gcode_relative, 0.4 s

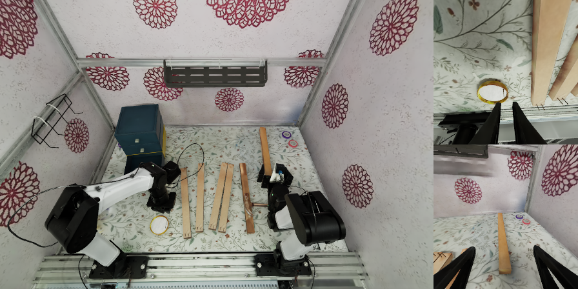R 350 -316 143, 98 -18 -7, -18 -98 1, 93. L 193 151 74, -15 -2 -99, -7 -100 3, 18. Camera -111 -55 872, 64 -1 -77, -1 -100 0

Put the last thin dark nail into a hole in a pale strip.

T1 G91 G1 X0.0 Y0.0 Z0.0 A0.0 B0.0 C0.0 S93.6
T2 G91 G1 X-0.2 Y0.1 Z-29.7 A0.2 B0.6 C0.1 S18.0
